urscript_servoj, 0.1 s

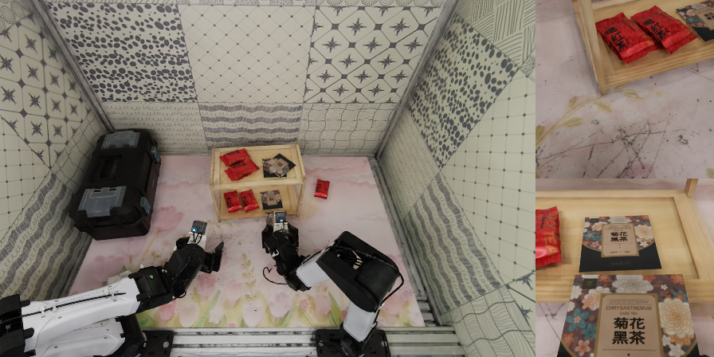R joints 46 101 28 44 36 17, 338 -103 57, 91 8 -41, 9 -100 0, 74. L joints -54 60 25 -2 -34 -20, 248 118 129, 83 -22 -52, -26 -96 -1, 86. Camera -104 -49 882, 63 -2 -78, -1 -100 2
servoj([0.8004, 1.7601, 0.4922, 0.7614, 0.6241, 0.3039]) # right
rq_move(51) # right
servoj([-0.9443, 1.0513, 0.4439, -0.0280, -0.5943, -0.3540]) # left
rq_move(20) # left

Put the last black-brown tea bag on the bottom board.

servoj([0.7960, 1.7679, 0.4964, 0.7607, 0.6193, 0.3029]) # right
rq_move(69) # right
servoj([-0.9443, 1.0513, 0.4426, -0.0251, -0.5955, -0.3543]) # left
rq_move(19) # left
